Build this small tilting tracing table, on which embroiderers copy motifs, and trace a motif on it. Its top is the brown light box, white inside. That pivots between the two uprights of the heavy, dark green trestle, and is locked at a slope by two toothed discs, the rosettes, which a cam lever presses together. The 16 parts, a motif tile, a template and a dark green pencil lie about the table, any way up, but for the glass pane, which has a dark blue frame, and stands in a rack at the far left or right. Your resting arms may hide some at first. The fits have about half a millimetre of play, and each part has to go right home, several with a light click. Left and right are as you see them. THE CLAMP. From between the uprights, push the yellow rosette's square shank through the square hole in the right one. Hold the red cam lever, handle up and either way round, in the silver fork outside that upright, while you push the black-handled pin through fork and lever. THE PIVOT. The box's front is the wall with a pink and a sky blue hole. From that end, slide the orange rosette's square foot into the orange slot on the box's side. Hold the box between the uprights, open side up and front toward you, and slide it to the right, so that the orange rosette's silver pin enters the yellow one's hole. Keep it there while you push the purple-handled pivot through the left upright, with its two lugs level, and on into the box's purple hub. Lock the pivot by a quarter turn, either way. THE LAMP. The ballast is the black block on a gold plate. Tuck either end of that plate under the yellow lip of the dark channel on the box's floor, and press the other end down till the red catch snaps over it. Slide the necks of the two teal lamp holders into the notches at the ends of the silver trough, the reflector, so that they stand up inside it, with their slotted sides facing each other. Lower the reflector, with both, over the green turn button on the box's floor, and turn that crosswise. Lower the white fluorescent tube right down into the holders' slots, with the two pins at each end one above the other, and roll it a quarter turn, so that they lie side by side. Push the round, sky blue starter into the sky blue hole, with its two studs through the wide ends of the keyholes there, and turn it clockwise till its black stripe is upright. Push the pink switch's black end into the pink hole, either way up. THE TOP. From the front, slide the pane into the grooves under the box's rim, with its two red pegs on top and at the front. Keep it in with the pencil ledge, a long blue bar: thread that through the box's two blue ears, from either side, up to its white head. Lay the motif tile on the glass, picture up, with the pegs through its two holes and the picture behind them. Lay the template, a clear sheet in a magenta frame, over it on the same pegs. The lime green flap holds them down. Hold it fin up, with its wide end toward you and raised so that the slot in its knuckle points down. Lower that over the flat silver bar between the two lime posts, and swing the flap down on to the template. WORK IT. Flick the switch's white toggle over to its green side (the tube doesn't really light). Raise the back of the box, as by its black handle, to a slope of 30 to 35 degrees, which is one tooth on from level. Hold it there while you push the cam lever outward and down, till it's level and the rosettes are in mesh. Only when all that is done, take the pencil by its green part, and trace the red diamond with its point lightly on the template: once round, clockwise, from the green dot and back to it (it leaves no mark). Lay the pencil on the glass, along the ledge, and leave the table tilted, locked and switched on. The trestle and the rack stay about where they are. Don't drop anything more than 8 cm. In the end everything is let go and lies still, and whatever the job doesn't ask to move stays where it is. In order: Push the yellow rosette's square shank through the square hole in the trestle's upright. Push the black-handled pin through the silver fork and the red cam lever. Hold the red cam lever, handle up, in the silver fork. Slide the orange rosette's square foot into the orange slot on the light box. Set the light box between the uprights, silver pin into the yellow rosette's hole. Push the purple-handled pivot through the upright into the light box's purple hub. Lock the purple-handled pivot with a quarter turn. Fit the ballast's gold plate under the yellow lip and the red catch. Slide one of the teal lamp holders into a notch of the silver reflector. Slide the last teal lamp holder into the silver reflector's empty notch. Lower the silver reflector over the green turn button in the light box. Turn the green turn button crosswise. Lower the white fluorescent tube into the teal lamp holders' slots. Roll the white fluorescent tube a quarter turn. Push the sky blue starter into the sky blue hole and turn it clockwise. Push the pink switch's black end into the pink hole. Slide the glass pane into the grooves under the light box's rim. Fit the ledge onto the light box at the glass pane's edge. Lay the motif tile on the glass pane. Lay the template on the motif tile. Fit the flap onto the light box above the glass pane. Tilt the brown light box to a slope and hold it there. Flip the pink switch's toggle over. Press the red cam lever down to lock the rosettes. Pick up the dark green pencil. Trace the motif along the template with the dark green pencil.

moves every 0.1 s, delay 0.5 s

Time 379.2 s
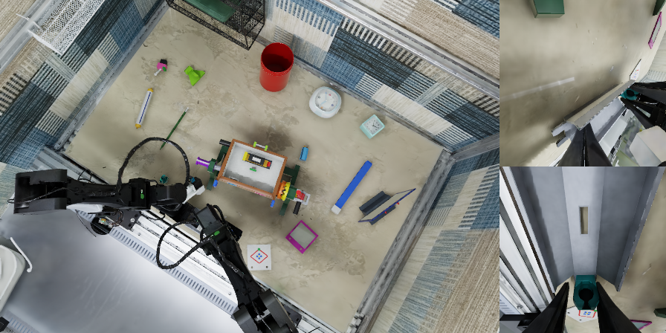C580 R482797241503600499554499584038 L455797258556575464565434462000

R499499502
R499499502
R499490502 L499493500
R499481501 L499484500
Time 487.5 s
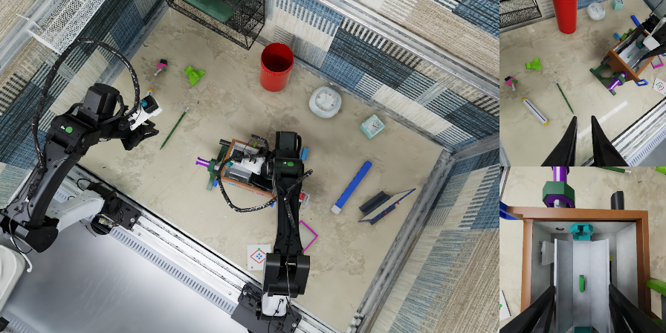C580 R501774295456588518535498594079 L433740319557580519547487413019

R497497500
R497497500
R498497501
R498497501
R499497501
R499497501
R499497501
R498498501
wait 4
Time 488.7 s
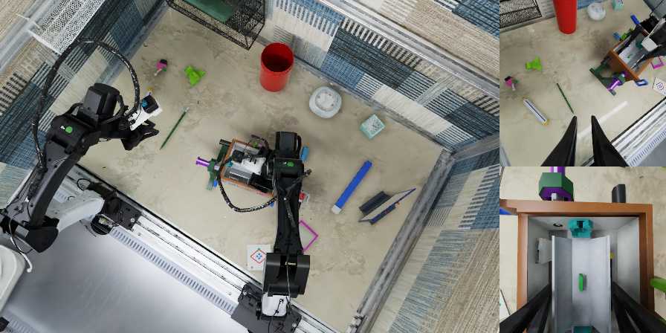C580 R502774296457588518535498594079 L433740319557580519547487413019

hold
hold
hold
hold
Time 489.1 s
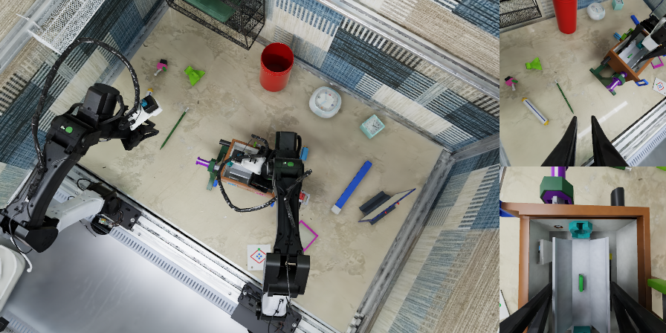C580 R501773296456588518535498594079 L433740319557580519547487413019

R504493499
R508486497
R510480496
R512478493
R510479492498499497500
R506480492496498494500
R503487493497498494500
R504498492496499495500
R503508490495499496500
